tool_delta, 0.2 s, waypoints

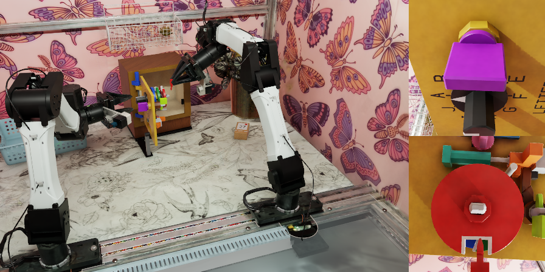R -99 451 1125, -81 51 -28, 36 5 -93, 13. L -245 504 1064, 81 -1 59, 0 100 1, 42. Camera 715, 0 51 86, 100 0 0

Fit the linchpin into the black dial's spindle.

R485500495502497503487 L500500500500500500501
